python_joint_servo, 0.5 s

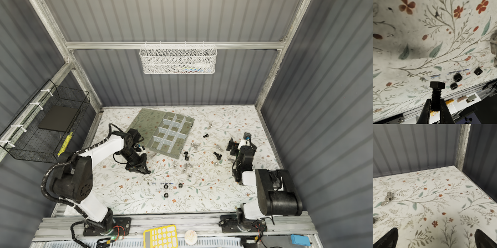R joints -3 84 16 53 11 5, 370 -353 110, 94 -24 -26, -25 -97 -4, 94. L joints -17 97 64 -65 28 -20, 226 155 70, -26 -41 -88, 14 -91 38, 12. Camera -124 -50 874, 63 -1 -77, -2 -100 -1
right.servo_j([-0.060, 1.465, 0.285, 0.923, 0.194, 0.083])
right.gripper.move(0.094)
left.servo_j([-0.294, 1.700, 1.120, -1.134, 0.481, -0.344])
left.gripper.move(0.012)

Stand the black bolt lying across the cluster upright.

left.servo_j([-0.322, 1.951, 1.285, -1.302, 0.376, -0.731])
left.gripper.move(0.000)
